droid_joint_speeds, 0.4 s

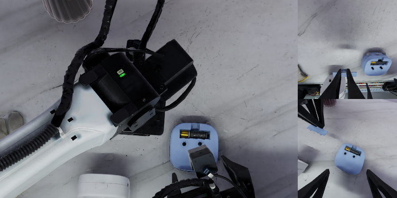R joints 75 67 29 -21 37 42, 159 -87 72, 67 23 -70, 37 -93 5, 83. L joints -48 110 90 -69 -1 -46, 245 32 91, 1 0 -100, -4 -100 0, 15. Camera 154 0 753, 19 1 -98, 4 -100 0

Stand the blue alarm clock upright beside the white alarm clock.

[0.42, 1.12, 0.41, -0.61, 0.49, 1.51, 0.00, -0.36, 0.72, 0.98, -0.26, -0.04, -0.29, 1.00]
